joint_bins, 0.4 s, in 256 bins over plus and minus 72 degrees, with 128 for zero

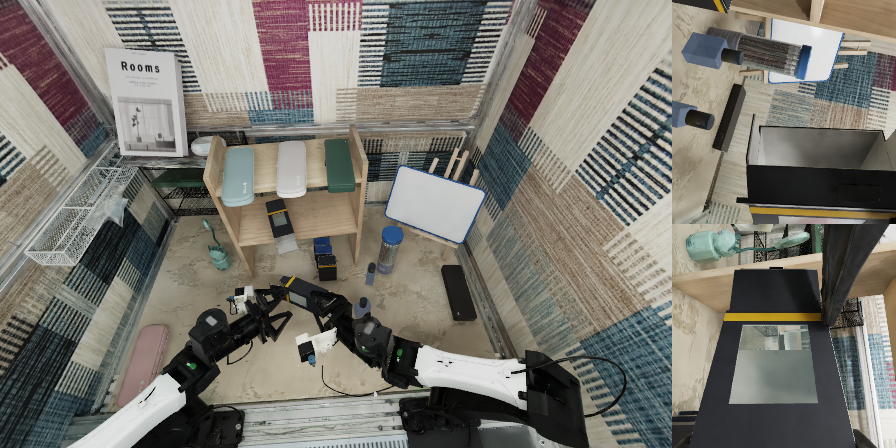R joints 66 64 31 25 21 -79, 215 2 239, 71 69 -14, 20 -1 98, 61. L joints -35 45 22 14 17 -96, 228 81 221, 59 -79 -17, 23 -4 97, 92. Camera -83 -31 900, 64 -4 -77, -6 -100 0

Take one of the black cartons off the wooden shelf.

128 128 128 128 127 128 162 126 137 130 135 126 127 255
